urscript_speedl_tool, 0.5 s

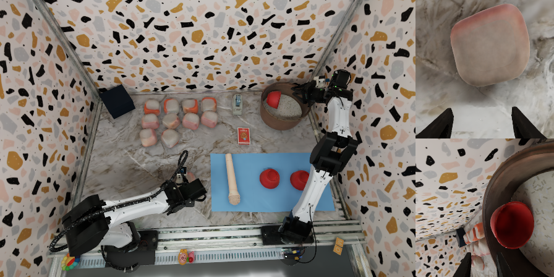R 399 780 682, -59 50 63, 41 86 -30, 27. L -98 923 246, -2 94 35, 100 4 -3, 61. Camera 978, 1 87 49, 100 -1 0

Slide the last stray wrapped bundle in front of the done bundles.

speedl(in_tool([0.000, 0.000, 0.000, 0.00, 0.00, 0.00]), a=5) # right
rq_move(182) # right
speedl(in_tool([0.084, 0.002, 0.066, 0.01, -0.01, 0.00]), a=5) # left
rq_move(91) # left
